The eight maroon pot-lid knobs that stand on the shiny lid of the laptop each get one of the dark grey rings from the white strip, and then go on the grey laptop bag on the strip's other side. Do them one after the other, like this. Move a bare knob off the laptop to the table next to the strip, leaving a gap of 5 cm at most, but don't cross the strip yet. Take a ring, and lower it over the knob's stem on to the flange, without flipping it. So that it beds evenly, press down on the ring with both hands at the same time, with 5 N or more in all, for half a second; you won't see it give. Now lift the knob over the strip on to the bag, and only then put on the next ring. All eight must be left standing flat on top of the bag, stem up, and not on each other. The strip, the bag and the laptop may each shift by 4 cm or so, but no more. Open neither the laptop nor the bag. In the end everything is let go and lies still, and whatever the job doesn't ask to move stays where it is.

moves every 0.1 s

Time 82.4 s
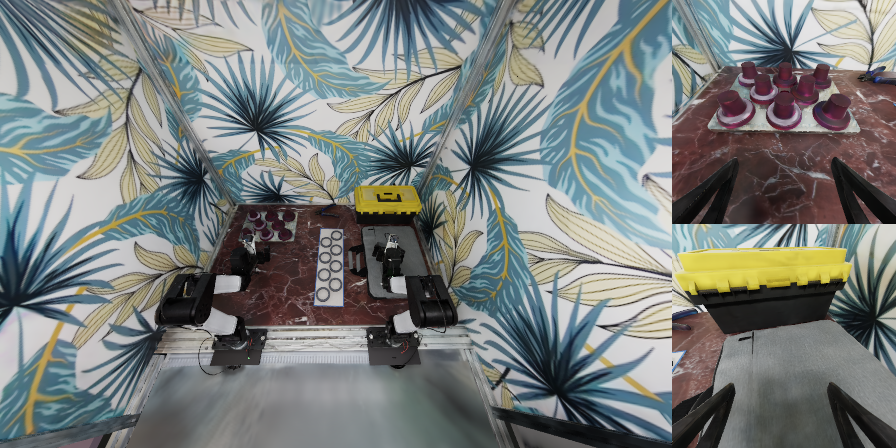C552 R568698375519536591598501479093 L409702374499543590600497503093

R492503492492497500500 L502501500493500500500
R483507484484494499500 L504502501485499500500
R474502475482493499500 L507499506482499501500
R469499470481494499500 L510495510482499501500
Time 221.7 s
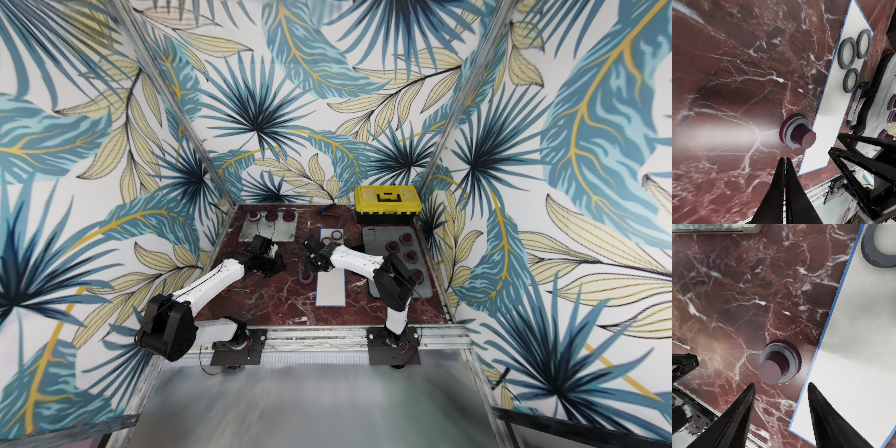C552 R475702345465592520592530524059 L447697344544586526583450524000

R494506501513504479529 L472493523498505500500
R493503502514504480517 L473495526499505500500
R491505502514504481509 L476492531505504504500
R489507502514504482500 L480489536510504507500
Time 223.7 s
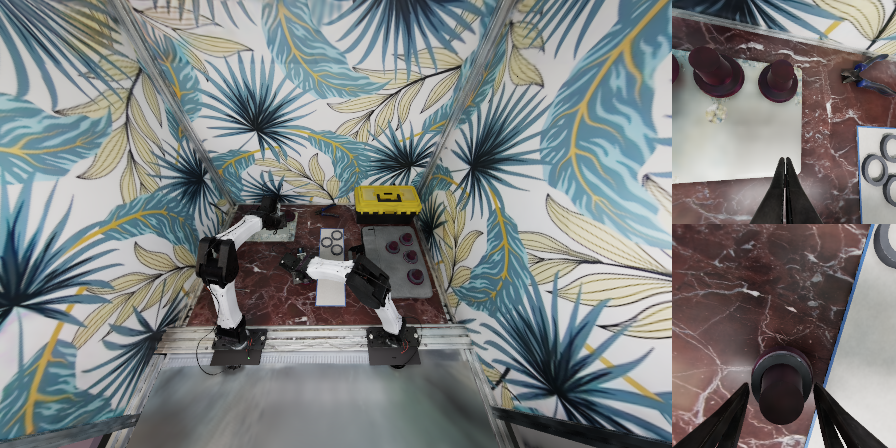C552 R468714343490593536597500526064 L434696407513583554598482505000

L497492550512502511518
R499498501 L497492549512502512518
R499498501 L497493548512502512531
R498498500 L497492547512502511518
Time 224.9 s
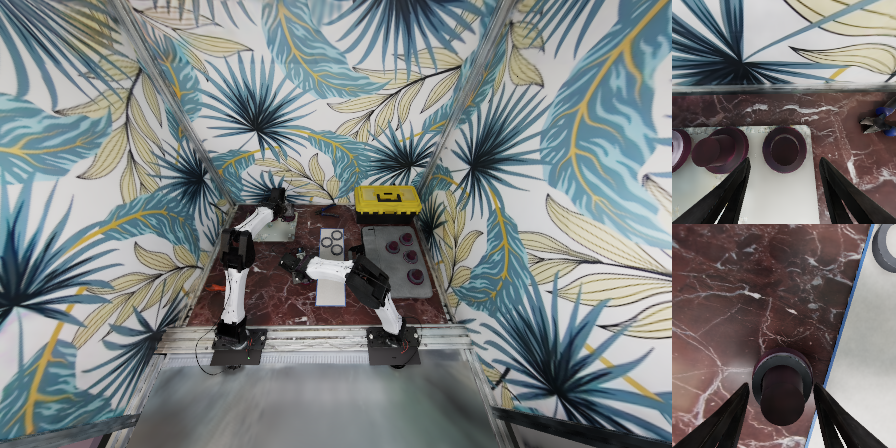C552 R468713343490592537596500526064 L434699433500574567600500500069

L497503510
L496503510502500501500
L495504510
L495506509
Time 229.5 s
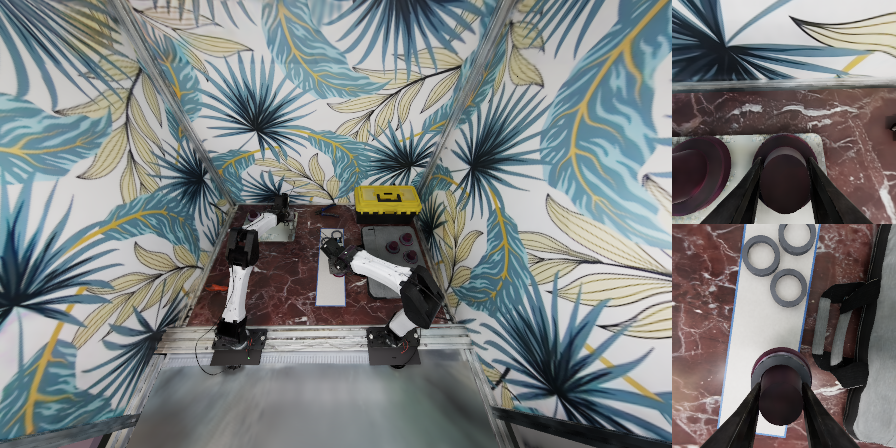C552 R510698347495593537599500514040 L434711437500572569600501499044

R539495504502499503490 L500472493
R539496504502499503490 L501465495500500499490
R538496504502499503490 L502460498503500499490
R538497504502499502490 L507461487505499499490
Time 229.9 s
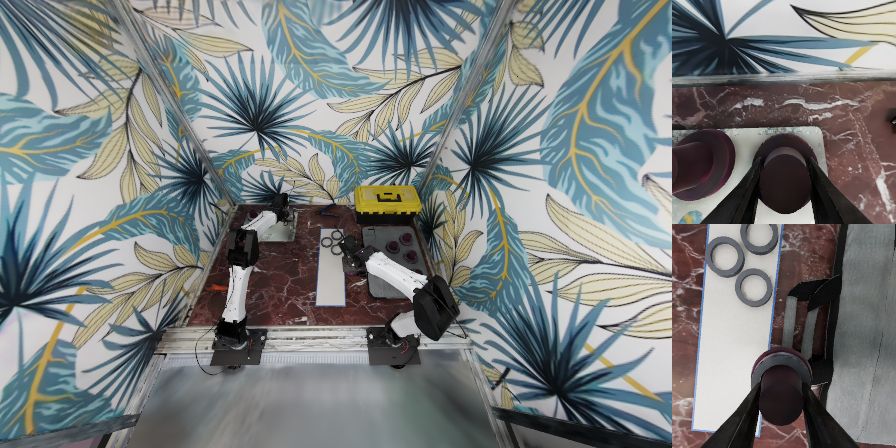C552 R524698348496593537599500511040 L433711435499576565600502499044

R539497503503498502490 L512460476507499499490
R538498503503498502490 L515459469508498498490
R538498503503498502490 L520460468509499498490
R538497505503497503490 L523463468510499497490
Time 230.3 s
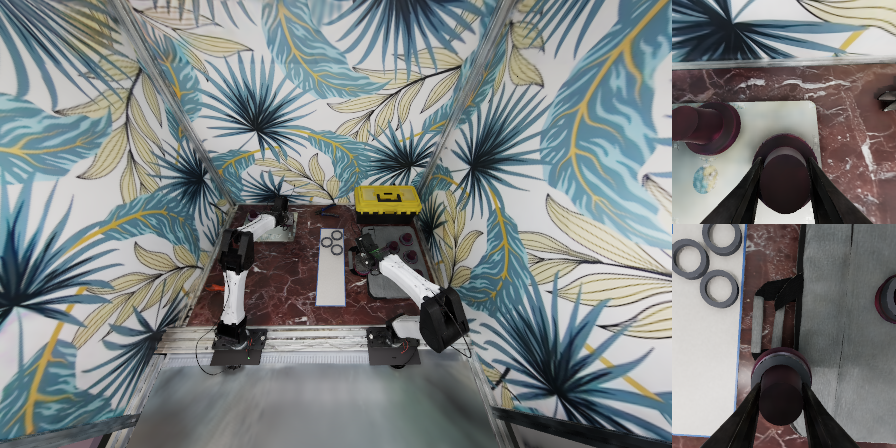C552 R538698349498593537600500507040 L435708423497577564600503501044

R536497505503497503490 L520468468509499497490
R536497504503497502490 L518471466509499497490
R536497504503497502490 L517472467509499497490
R535498504503497502490 L517473466509498497490
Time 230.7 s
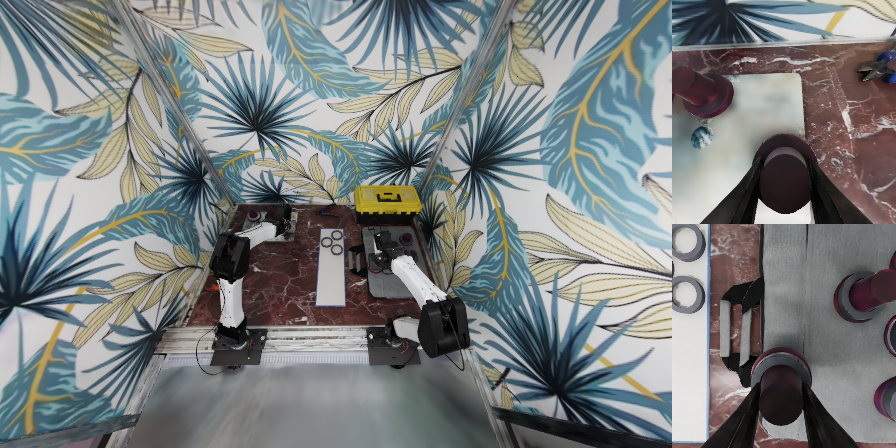C552 R553698351499593537600500502040 L440707410497577564600504500044

R536498506503497502490 L518473467509498497490
R535497508504496501490 L518473466508498497490
R535497511504496501490 L516475466508498497490
R533497512504496501490 L515477464507498497490
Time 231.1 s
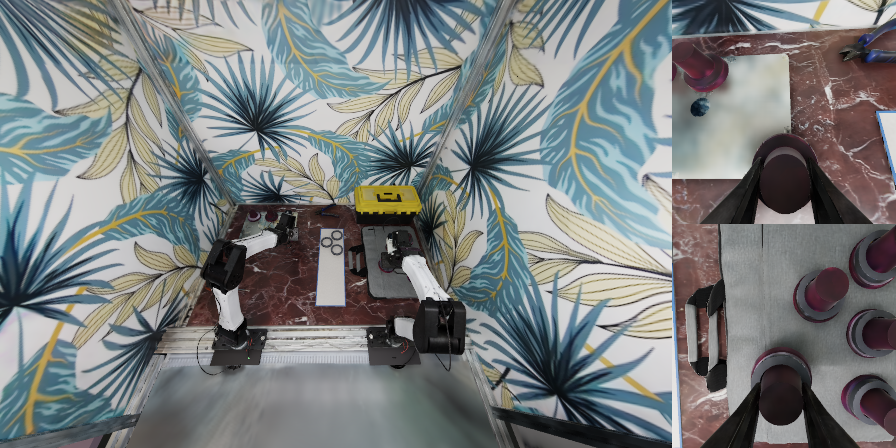C552 R566698352501593536600499499040 L445706398497576565600504500044

R531497513505496501490 L515479462507498497490
R528494513506496501490 L514480463506498497490
R522499510506496501490 L513482462506498497490
R516506507505496501490 L512484461505497498490
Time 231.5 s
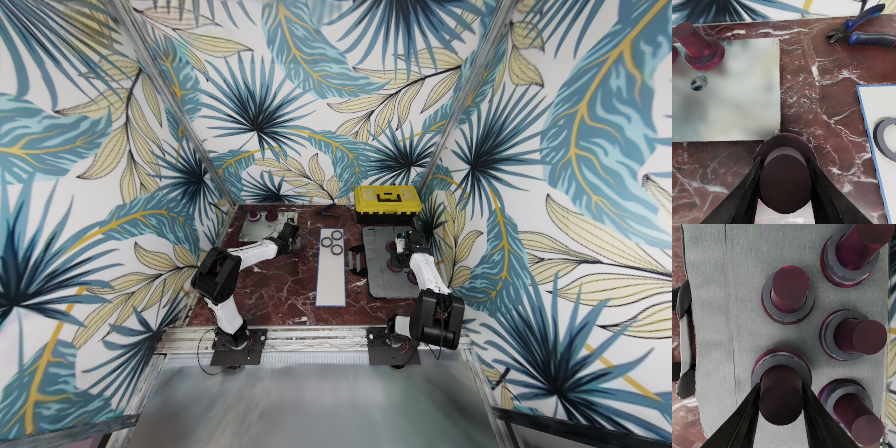C552 R576700353502593536600499498040 L450705385497576565600504500044

R512511504504496502490 L510487460504497498490
R507513503503497502490 L511487458504497498490
R502514501502497502490 L509489456503497499490
R498511502503497502490 L507489458503496499490
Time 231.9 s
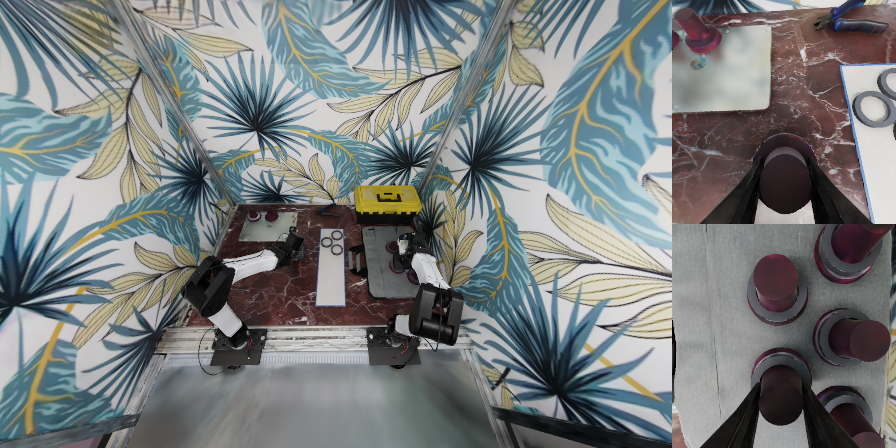C552 R579704353501594535600499498040 L455704372497575566600504499044

R498509502503498502490 L507490458503496499490
R498508501503498502490 L506492457503496499490
R498508501503498502490 L504493459503496500490
R498508499502498502506 L505493458503496499490
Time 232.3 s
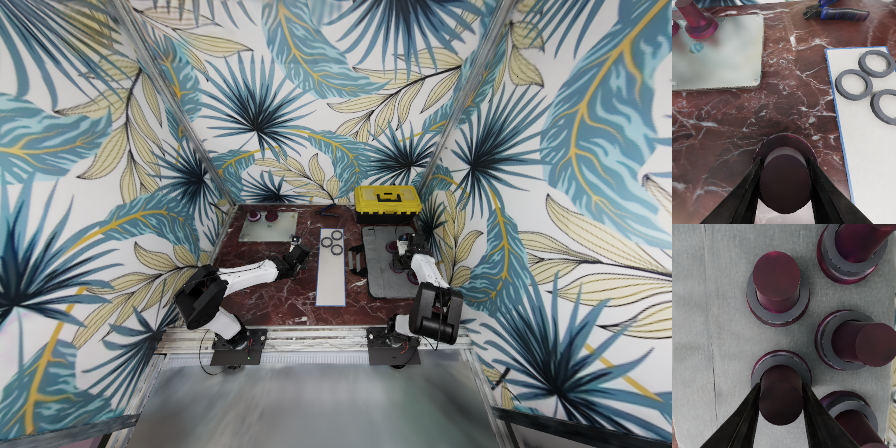C552 R579705354501593537600499499040 L460703359498574567600504499044

R497508497 L506493458503496499490
R497508496 L504493462503496498490
R498503497500499502518 L505504467503497498490
R498497498500499502518 L504516471503497499490
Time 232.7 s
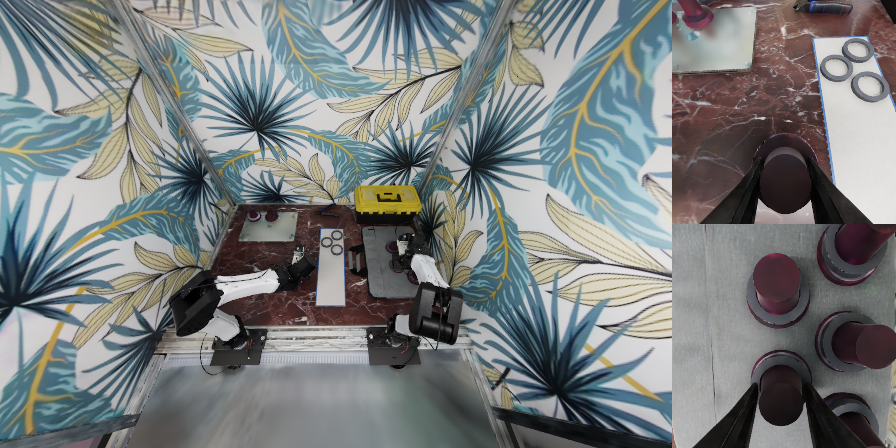C552 R579705354501593537600499499052 L464704348499574568600503498044

R498485497501499502511 L502525478502498499490
R498473496 L501529486502498499490
R493460501503500501500 L498523494502498499490
R487454504504501500500 L497515498503498499490
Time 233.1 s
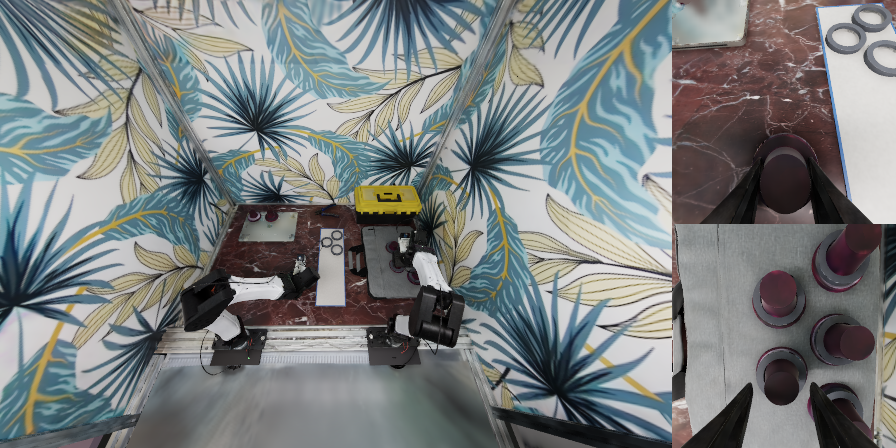C552 R579698354501593538600499499057 L465713344498575566600504499044

R487463502503502500500 L499506499504499498490
R477481505501500500500 L498505498503499499490
R471497509500500501500 L496506497
R466503516500499501500 L495507496
